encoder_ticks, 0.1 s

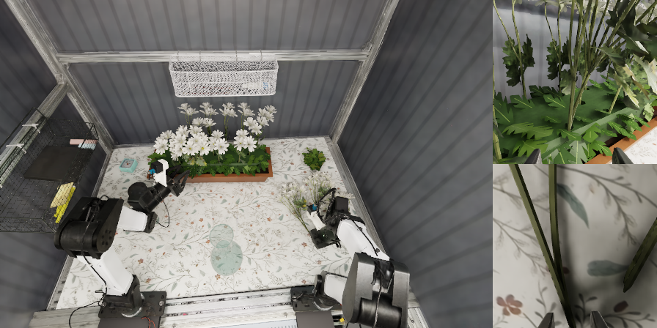R joints -16 69 29 -40 -7 -32, 194 -332 24, 20 7 -98, 31 -95 -1, 23. L joints -6 103 30 77 31 -9, 415 177 177, 80 -60 5, -60 -79 13, 46. Camera -123 -39 880, 63 -3 -78, -3 -100 2
1864,2832,2380,1596,1973,1681,23,1982,3222,2389,2928,2405,1943,46

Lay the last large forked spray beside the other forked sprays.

1857,2819,2385,1594,1963,1669,24,1982,3222,2389,2928,2405,1943,46
